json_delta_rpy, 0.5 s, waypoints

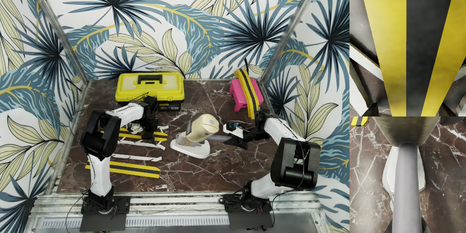R 253 -232 108, 12 74 -66, 99 -16 0, 25. L 329 116 15, -5 -22 -97, 99 -15 -2, 66. Camera -140 24 891, 56 -2 -83, -2 -100 1

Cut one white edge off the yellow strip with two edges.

{"right": {"position": {"x": -0.5, "y": 0.1, "z": 0.2}, "rotation": {"roll": 0.0, "pitch": 0.1, "yaw": 0.0}, "grip": 0.00}, "left": {"position": {"x": 5.4, "y": 0.2, "z": -3.4}, "rotation": {"roll": 0.7, "pitch": -0.8, "yaw": 0.0}}}
